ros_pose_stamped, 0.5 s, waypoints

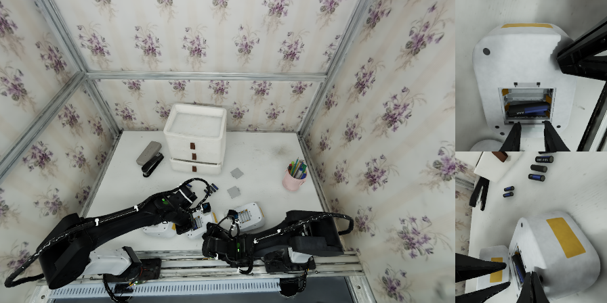R 140 14 64, 74 42 -53, -15 -66 -74, 0. L 153 87 59, 8 -31 -95, -96 -28 1, 20. Camera -145 -16 882, 64 -7 -77, -6 -100 3
right_pose: {position: {x: 0.1398, y: 0.0136, z: 0.0639}, orientation: {x: -0.844, y: 0.228, z: -0.343, w: 0.344}}
right_gripper: {position: 0.0000}
left_pose: {position: {x: 0.1529, y: 0.0868, z: 0.0593}, orientation: {x: 0.788, y: -0.593, z: 0.128, w: 0.103}}
left_gripper: {position: 0.0201}

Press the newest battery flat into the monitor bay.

right_pose: {position: {x: 0.1393, y: 0.0122, z: 0.0619}, orientation: {x: -0.848, y: 0.226, z: -0.342, w: 0.336}}
left_pose: {position: {x: 0.1590, y: 0.0824, z: 0.0559}, orientation: {x: 0.787, y: -0.593, z: 0.133, w: 0.104}}
left_gripper: {position: 0.0190}
